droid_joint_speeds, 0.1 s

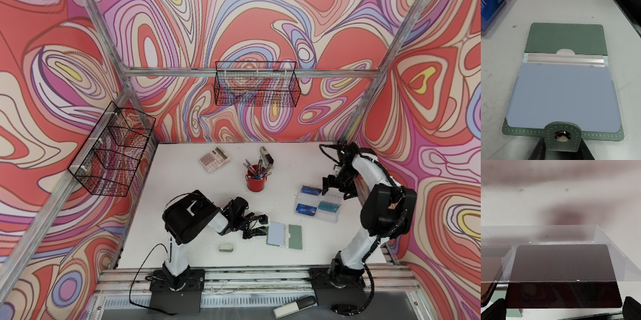R joints -10 103 85 -78 -1 5, 299 -350 121, -11 4 -99, -27 -96 0, 89. L joints -45 111 35 32 43 33, 184 -41 13, -10 -85 -51, -99 11 2, 21. Camera -124 74 888, 63 -1 -77, -2 -100 1

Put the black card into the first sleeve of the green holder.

[0.00, 0.04, 0.05, 0.00, 0.00, 0.00, 0.00, 0.00, 0.00, 0.00, 0.00, 0.00, 0.00, 0.85]
